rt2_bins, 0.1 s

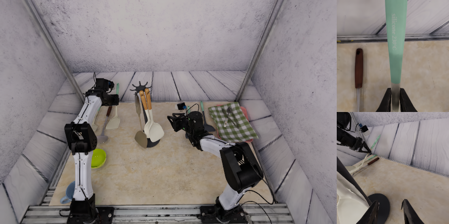R 436 -76 202, 73 65 -21, 63 -76 -17, 30. L 613 281 143, 59 -14 -79, -7 -99 12, 11. Camera -148 -54 891, 67 0 -74, -1 -100 0

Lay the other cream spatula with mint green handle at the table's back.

0 125 133 134 133 120 133 168 129 128 118 128 129 128 239
